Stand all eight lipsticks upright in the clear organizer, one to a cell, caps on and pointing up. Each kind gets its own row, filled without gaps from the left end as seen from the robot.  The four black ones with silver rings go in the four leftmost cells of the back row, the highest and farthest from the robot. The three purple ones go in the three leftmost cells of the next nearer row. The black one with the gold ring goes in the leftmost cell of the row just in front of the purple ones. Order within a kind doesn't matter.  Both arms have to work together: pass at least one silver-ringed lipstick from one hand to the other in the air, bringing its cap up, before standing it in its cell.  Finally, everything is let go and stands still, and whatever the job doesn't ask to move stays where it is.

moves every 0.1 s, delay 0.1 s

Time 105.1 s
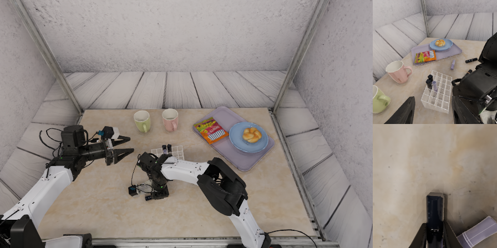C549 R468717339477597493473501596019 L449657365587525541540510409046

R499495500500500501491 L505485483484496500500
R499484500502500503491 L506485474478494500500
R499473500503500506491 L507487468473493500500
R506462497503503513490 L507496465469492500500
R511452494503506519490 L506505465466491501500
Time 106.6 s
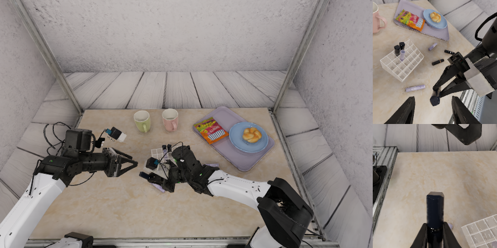C549 R465676342411544515515496599019 L455657346578554532558456432046

R492478506502502510490 L500505494
R495482505503502508490 L501504495
R496485504503501506490 L501504495
R497487504503501505490 L501504495
R498489503503501504490 L501503495
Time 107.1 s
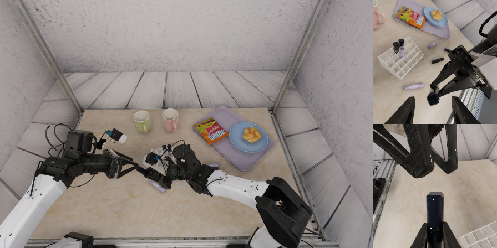C549 R463673343409539517517497599019 L455658345578554532559455433046

R498491502502501503490 L500502496
R499494501 L500501498
R500496501
R501498500
hold
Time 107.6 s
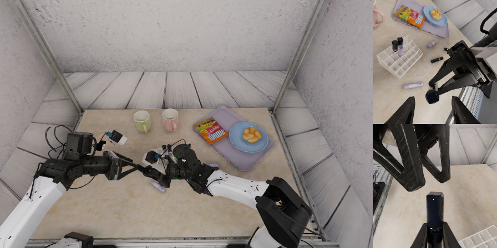C549 R463672344408536518517496598019 L455659345578554532558455433046

hold
L504506501499500500495
L509511501499500500495
L511515502500500500494
L511514504501499500494
L507506506502498500494
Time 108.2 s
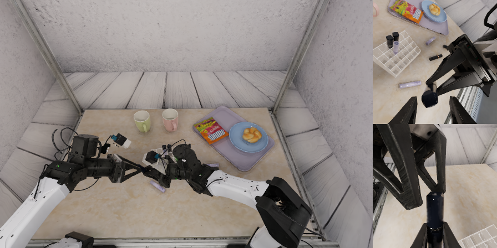C549 R463672344409536518518496598019 L458664343578555529558453433038

L504500507503498499494
L501496507503498499494
L500498505502499500494
L500498503502499500494
L500498503502500500494
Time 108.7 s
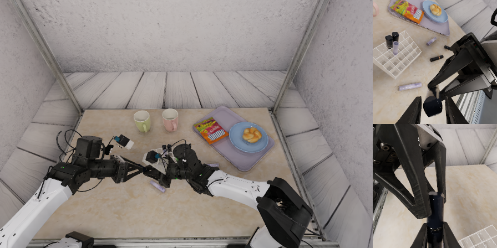C549 R463671344408536519518495598019 L459665344578555531558454433027

L500498502501500500494
L500499501501500500494
L500499501500500500494
L500499501500500500494
L500500501500500500494
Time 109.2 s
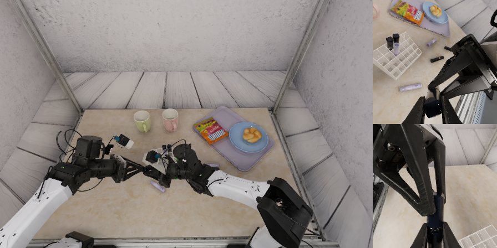C549 R463671344409536519518495598019 L460664345578554531558454433020

L500500501500500500495
R501500499500499500517 L500499501500500500490
R503499499500499500517
R513496497500499500513 L502500507502503503490
R523493496 L504502514504506505490
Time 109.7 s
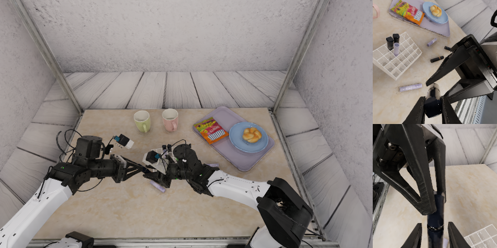C549 R464671343409536519518496598034 L460664345578554531558454433019

R526496500495506501500 L508505533511514513490
R524501505491511502500 L511506549517520520490
R525513513481522503500 L514509565523528527490
R529521523474533503500 L514513572527534533490
R535522532469543505500 L512516567526535533490
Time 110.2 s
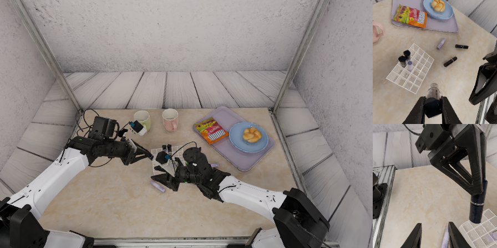C549 R473673342412539526532509594034 L466666368571566525549481415019

R538518537467549507500 L509517558524534533490
R541519539465552508500 L503518535516527527490
R543523539464554507500 L499518519510521522490
R546528537462555507500 L495519502503514515490
R548528536462556506500 L495517496498509510490
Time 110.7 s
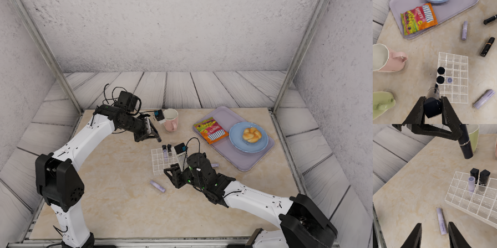C549 R486681352433551553574544551034 L470671387556579524522514403019

R547525537463556506500 L496514493497505506490
R546526536463556506500 L498510494497503503490
R548531532462555505500 L499507494497502502490
R549534528461554504500 L499507494497502502490
R549534525461554504500 L499507494497502502490
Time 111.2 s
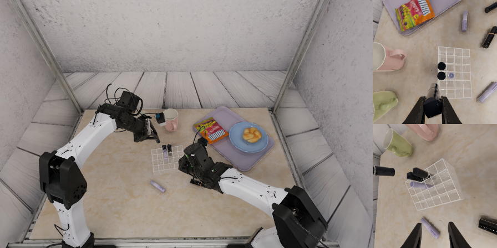C549 R501688365465573558578557475034 L469673387554581523518515403019

R549534521461553503500 L499507494496502502490
R549535517460553503500 L500506494496502501490
R549536514459552503500 L500505496497501501490
R543533509461547503500 L501502498
R537531503464542503500
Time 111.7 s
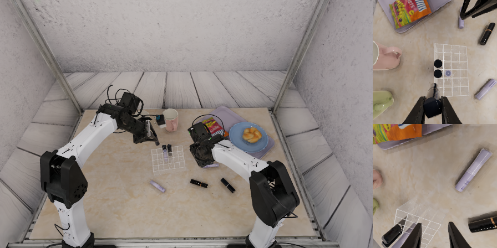C549 R517697378489593535536536414034 L468675385553583519517512402019

R527527495470531502500 L501498500
R519525491476522500500 L501498501
R512522488482513499500 L501498501
R508520490486508498500
R506515492490505497500
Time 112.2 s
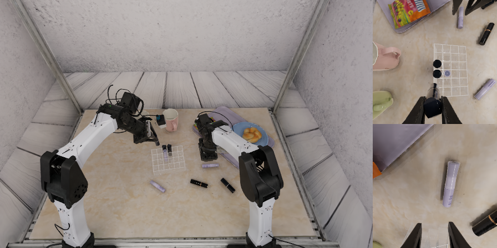C549 R522704378492599515511515402034 L468674385553583519517512402019

R506511496493503497500
R507508497494502498500
R506508497495502498500
R506508498495502498500
R507507498495502497500
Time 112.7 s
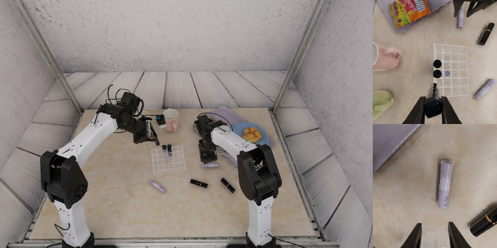C549 R522705378493599512509513401034 L468674385553583519517512402019

R506507498496501498500
R505505498497501498500
R503503498
R502501499
hold
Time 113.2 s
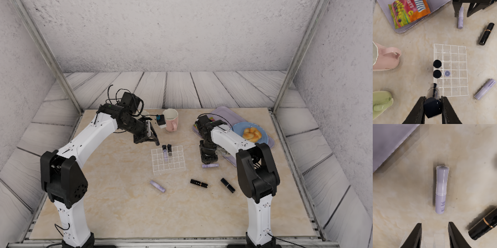C549 R523706377494599508508509401034 L469674385553583519517512402019

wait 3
R501500499 L501503500
R502500498500502500500 L502506498498501500490
R502500498 L503515499496501501490
R502500498 L503524499494501502490
R502500498 L502529500493501503490
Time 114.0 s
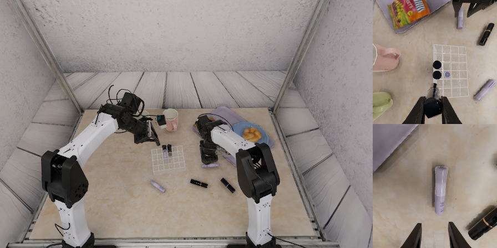C549 R524706377495600508507509401034 L469677385553583517516510402019

R501500498 L501528500493500502490
R501500498 L500521500495500502490
R501500498 L499515499496500501490
R501500498 L499509499
L499507498
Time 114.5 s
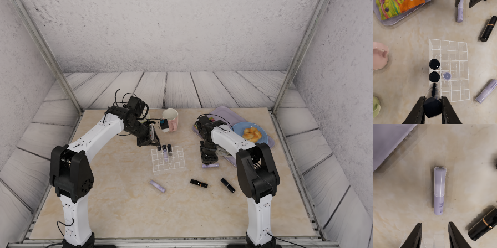C549 R524707376495600508506508401034 L470684386551585512515505401019

L499505498
R500497501 L499504498
R500497501 L499504498
R500497501 L499504498
R500497501 L499504498
R500497501 L499504498
R500497501 L499504498
L499504498
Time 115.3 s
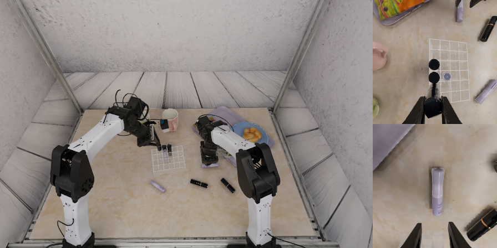C549 R524707376495600508506508401034 L470684386551585512515504401019

L499503499
L499502499
hold
hold
hold
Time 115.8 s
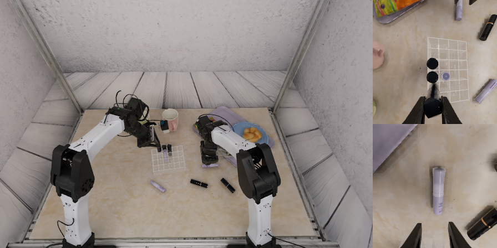C549 R524706376495600508506509401034 L470685385551585511515503401019

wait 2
R499504500 L500500500502503501490
R499507500499499499500 L500501500504507501490
R499507500 L500501500504507501490
R499509500498500499500 L500502501503506501490
R499512499497500499500 L500503501502504501490
R499514499496500498500 L500504501
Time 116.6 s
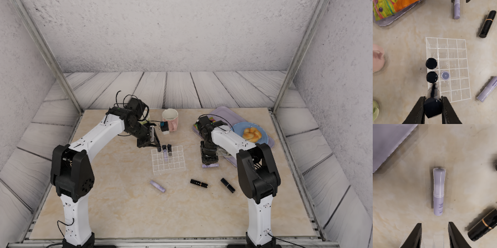C549 R524707376495599509506509401034 L470686385551586510510506401019

R499517499495499498500 L500505501500501501490
R499520499495499498500 L500506501
R499521499495499498500 L500506501
R498520500495500498500 L500507502499501501490
R498520500495500498500 L500507503
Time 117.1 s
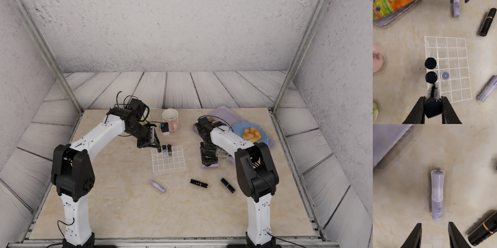C549 R524709376496600506506507400034 L470687385550586510509506401019

R498521500495500498500 L501507503
R498519501495499498500 L501505503499500501490
R498518501496499498500 L501505503
R497517502496499498500 L500506503499499501490
R497516502496500498500 L500506503498498500490
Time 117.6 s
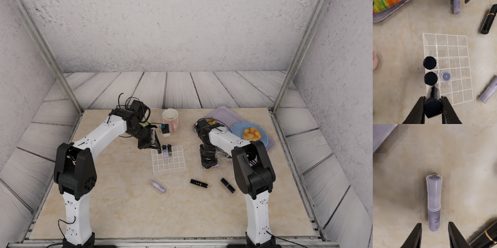C549 R525714375498600502506502400034 L470690386550586507509503400019

R497514502496500499500 L500507503498497500490
R498513502497500499500 L500507503498496500490
R497510501 L501508503498496500490
R497509501 L501509502497495500490
R497509501 L500509502497495501490
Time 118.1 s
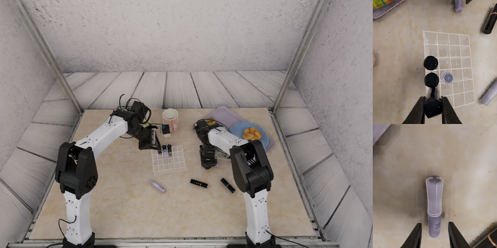C549 R525715376498600501506501400034 L470693386550587507511502401019

R497509501 L500510503497496501490
R498508501 L500511503498497501490
R499505500 L499510503498497501490
L499507502
L499504502
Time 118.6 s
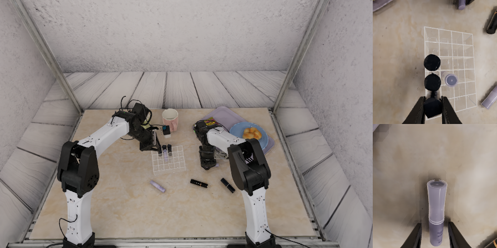C549 R524718376499600499506500400034 L470696386549587506514499401019

L499503502
L499502502
L499502502
L500502501
hold
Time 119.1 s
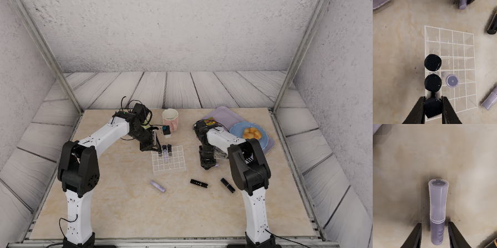C549 R524718376499600500506500400034 L470696386549587506515498401019

hold
hold
hold
hold
hold
R500500499500500500473 L499500500500500501528
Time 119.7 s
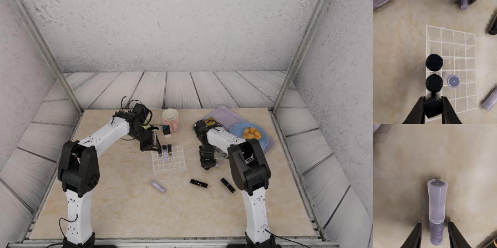C549 R524718376499600499506499400034 L470696387549587506515498401019

R500500499500500500473 L499499500500500501528
R500498500500500500486 L500487501503500499520
R500496500501500500494 L500475500506500498500
R500486500504499502494 L502466499507501497500
R500475500506499503493 L504457498509501495500
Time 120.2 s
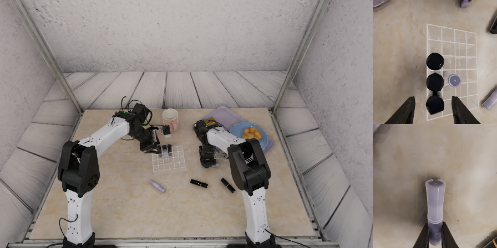C549 R524718376499600499506499400015 L470696387548587507516499401046

R498472498511493502490 L510455493506501494500
R496470495515487502490 L516457488503502493500
R494473492521476500490 L523461481498503492500
R489476493527467498490 L527463476494504491500
R486476494533459496490 L529464472491504490500
